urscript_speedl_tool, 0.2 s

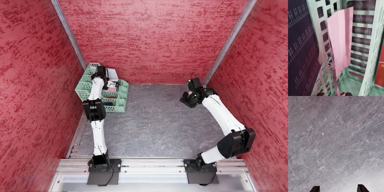R 290 660 485, -10 89 44, 85 31 -43, 39. L -322 739 713, -13 85 52, -13 50 -86, 22. Camera 890, 1 78 63, 100 -1 0

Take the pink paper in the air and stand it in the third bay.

speedl(in_tool([0.000, -0.002, -0.001, 0.00, 0.00, 0.00]), a=5) # right
rq_move(139) # right
speedl(in_tool([0.150, -0.028, -0.155, 0.03, 0.03, -0.39]), a=5) # left
rq_move(192) # left
